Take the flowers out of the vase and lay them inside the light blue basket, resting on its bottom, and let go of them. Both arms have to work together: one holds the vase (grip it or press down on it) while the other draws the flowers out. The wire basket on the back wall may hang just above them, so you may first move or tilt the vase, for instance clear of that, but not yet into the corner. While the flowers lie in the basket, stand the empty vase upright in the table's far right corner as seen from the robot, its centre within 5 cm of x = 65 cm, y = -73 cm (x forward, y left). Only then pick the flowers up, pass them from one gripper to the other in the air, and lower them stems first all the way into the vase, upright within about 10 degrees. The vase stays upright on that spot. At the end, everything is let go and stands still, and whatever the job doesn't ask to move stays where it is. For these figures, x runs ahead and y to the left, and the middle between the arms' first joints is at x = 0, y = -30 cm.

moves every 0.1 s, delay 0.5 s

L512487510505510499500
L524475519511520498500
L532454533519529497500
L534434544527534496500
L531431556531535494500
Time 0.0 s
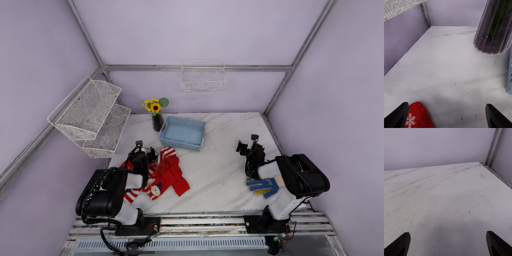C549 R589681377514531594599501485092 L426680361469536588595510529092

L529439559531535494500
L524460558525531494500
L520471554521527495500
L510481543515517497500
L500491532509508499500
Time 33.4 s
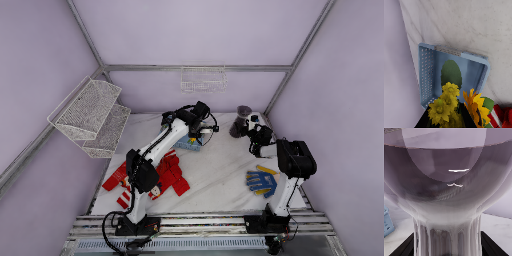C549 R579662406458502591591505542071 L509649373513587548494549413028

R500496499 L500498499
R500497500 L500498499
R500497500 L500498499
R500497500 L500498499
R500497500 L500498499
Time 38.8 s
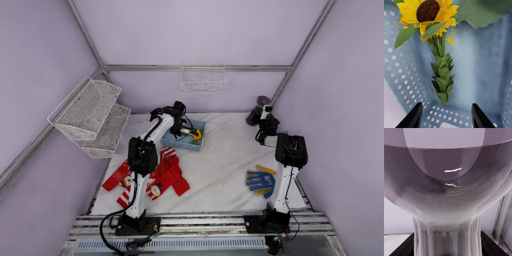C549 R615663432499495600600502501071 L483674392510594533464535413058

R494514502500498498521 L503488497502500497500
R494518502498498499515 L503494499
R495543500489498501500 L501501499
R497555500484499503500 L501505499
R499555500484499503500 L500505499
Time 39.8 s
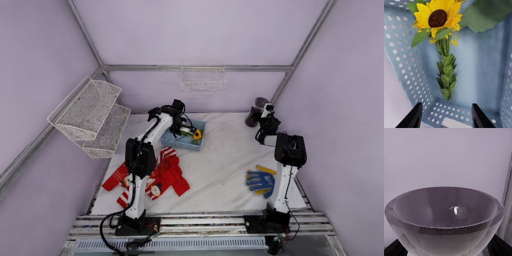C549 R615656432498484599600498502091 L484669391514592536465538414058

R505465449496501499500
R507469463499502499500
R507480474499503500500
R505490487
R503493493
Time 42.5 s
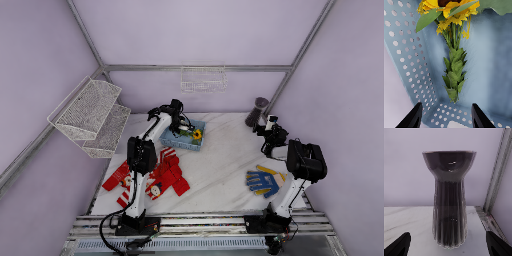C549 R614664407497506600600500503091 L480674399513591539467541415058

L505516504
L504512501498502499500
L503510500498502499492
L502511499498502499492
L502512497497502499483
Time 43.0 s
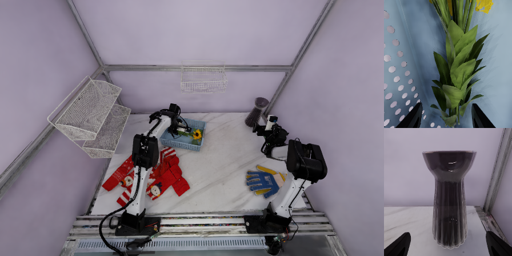C549 R614664407497506600600500503091 L476688406512592537470539413058

L502513497497502499483
L502512497497502499483
L501509497498501500483
L501509497497501500483
L501509497497501500492
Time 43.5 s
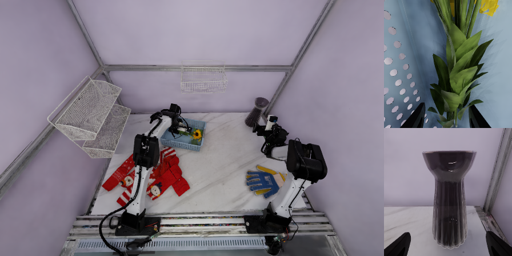C549 R614664407497506600600500503091 L477689408512592538470540414047

L500509497497501500492
L499498495499500499492
L499487495502500498490
L497464493506500497490
L496440491509500495490
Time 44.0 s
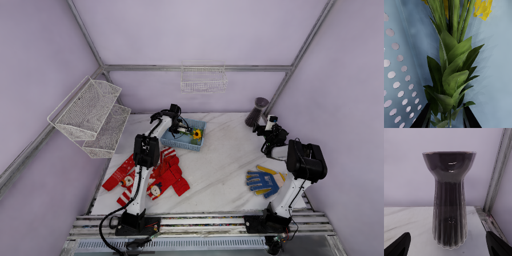C549 R614663407497506600600500503091 L477690408513592538469540414036

L495421490511500494490
L495402494516500494490
L494406499517499494490
L492421500515498496490
L492448500510498498490
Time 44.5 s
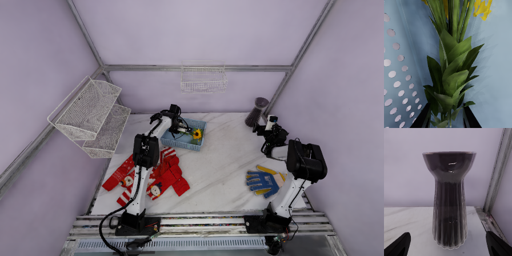C549 R614663407497506600600500503091 L477689407514591539469541415036

L492467500507498499490
L493471500506498499490
L494470501507498499490
L494470501507498499490
L493470501507498499490
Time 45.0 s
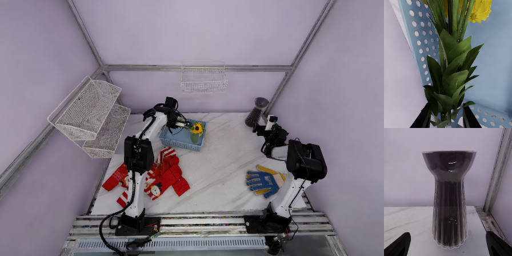C549 R614664407497506600600500503091 L478668405520586548470552420036

L494470502507498499490
L496473503507498499490
L498482503505499499490
L500494503
L500503502
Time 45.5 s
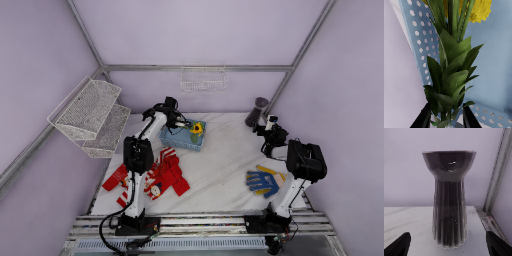C549 R614664407497506600600500503091 L477668404520586548470551420036

L499506501
L499506501
L499506501
L499506501
L499505501
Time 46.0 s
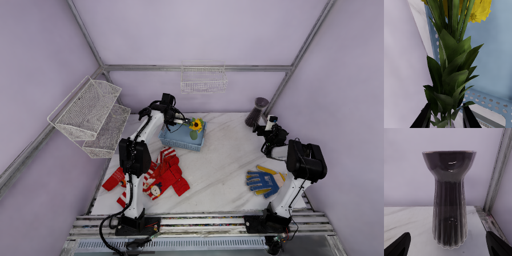C549 R614664407497506600600500503091 L476659405520582553471557423036

L499505500
L499505500
L500505500
L500504500
L500504500
R490503495494497502500 L509490508504491491490
R481507490488495503500 L519477515510483482490
R463493480485491504500 L537460509514477470490
R449470473486488503500 L552443500518474462490
R436449470489485502495 L565424488520477456490
R432445469490485502495 L570409486523479453490
R435453467488486502494 L565410486521481450490
R438460466486487502500 L558420486517484448490
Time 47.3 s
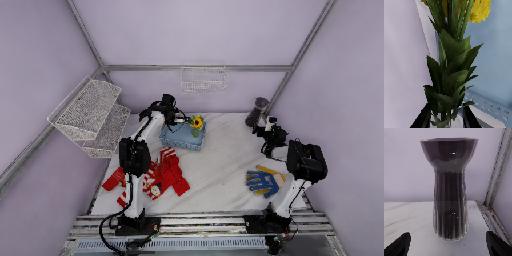C549 R614667405497513599600503503091 L477661407521580557484560422035

R440457468487487501500 L553433485513488447490
R442449468489488501500 L551440484511491447490
R442445467490489501495 L549442483509495446490
R443445466490489501495 L547439481509497445490
R443445465490489500494 L542441481508500445490
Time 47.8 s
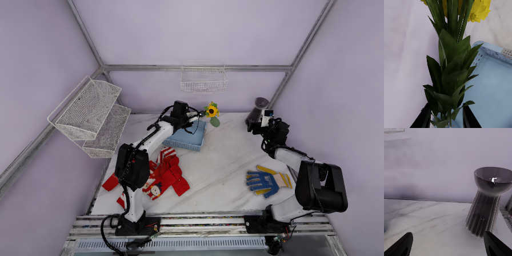C549 R591646394481521596598505519085 L501648400536557574533566433035

R445445464491489500500 L537444480507503446490
R447445465493489500500 L531456482505504452490
R450444466495489500500 L526470483502505458490
R461449474500491501500 L521490487500504474490
R469456483504492501500 L517507490499504489490
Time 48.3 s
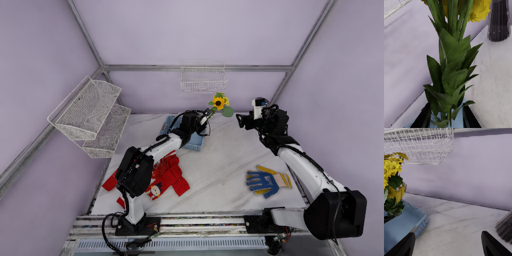C549 R566623384463528589593508536079 L521642393553531579570537439035

R484479490502496500500 L511504494501503496490
R492491494 L508496496503502497490
R498495494 L506490496504502497490
R498493493 L506489496504502497490
R498492493 L506490496504502498490
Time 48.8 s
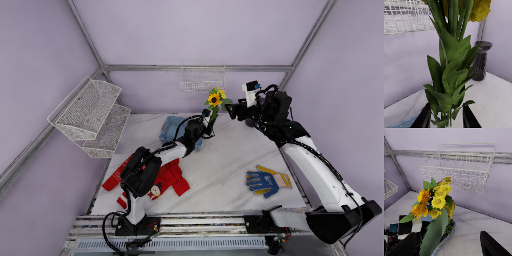C549 R545597374449525582586509551077 L531638388561505579579502439035

R498491493 L506491496504502498490
R498491494 L505492496503502499490
R499492495 L504494496
R500495496 L502497498
R501497497 L501498499
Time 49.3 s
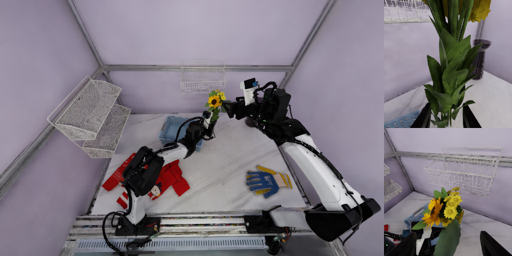C549 R543596373447526581585509552077 L532640388562505579579500438035

R501497497
R501497498
R501497498
R500498499
R500499500
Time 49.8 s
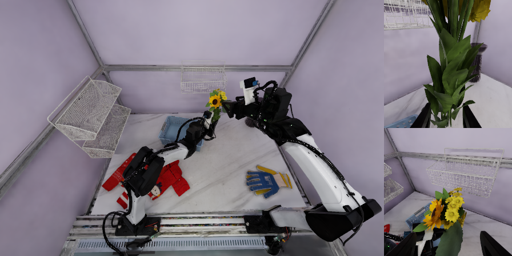C549 R542595373447526581584509553077 L534638387563503578578500437035

hold
hold
R499495507503501502495
R499490513506503504495
R495493524507504505492
